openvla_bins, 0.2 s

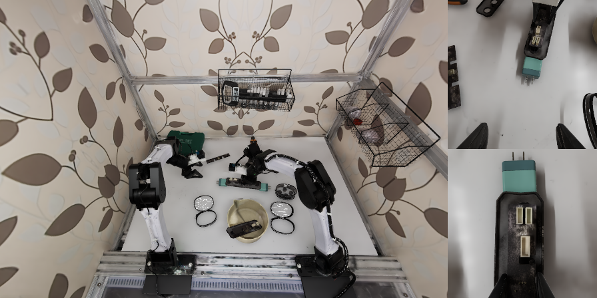R 99 165 970, -40 55 73, 16 -74 65, 25. L -120 108 940, 71 42 56, 9 74 -67, 65. Camera 887, -4 -66 -75

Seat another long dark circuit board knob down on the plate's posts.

134 140 132 121 133 125 49 128 128 128 128 128 128 180
